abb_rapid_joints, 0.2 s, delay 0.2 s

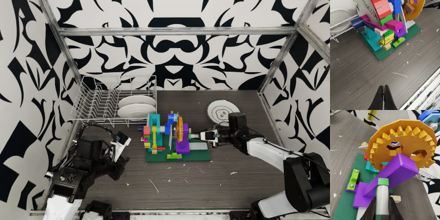R joints 14 87 44 4 -58 -67, 309 -82 163, 21 92 -34, 85 0 52, 16. L joints -11 38 52 -61 20 16, 172 207 227, 52 -48 -70, -61 -79 9, 0. Camera -125 73 887, 63 -2 -78, -1 -100 1
T_ROB_R: MoveAbsJ [14.1,86.6,44.1,4.1,-57.6,-66.8], vmax, fine, tool0;
T_ROB_R: g_MoveTo 16.1;
T_ROB_L: MoveAbsJ [-10.8,38.0,52.0,-61.4,20.4,15.9], vmax, fine, tool0;
T_ROB_L: g_MoveTo 0.0;

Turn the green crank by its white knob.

T_ROB_R: MoveAbsJ [15.1,85.4,39.8,5.8,-56.2,-66.7], vmax, fine, tool0;
T_ROB_R: g_MoveTo 0.1;
